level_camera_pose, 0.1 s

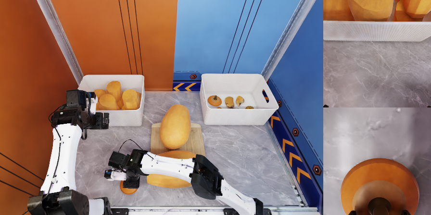R -148 843 270, -23 97 -1, 0 1 100, 46. L -287 625 457, 0 83 56, 100 0 0, 93. Camera 873, 0 76 65, 100 1 0
R463711318477597499500501600046 L428656364500583556600500500093

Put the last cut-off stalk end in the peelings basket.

R463710318476597500500500600046
